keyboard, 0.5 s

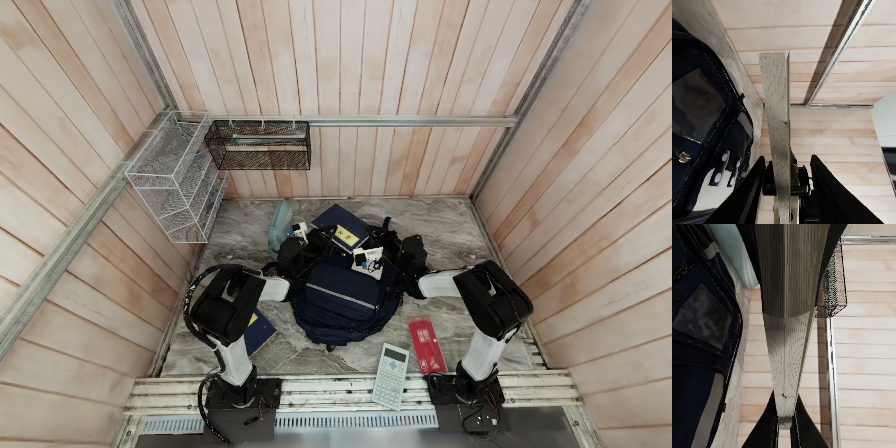R 107 712 555, -59 4 81, -2 -100 3, 9. L -9 710 537, 68 2 73, 1 -100 2, 47. Camera 888, 0 78 63, 100 0 0

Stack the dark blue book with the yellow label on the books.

R> r2 x9 L> d1 f1 x47
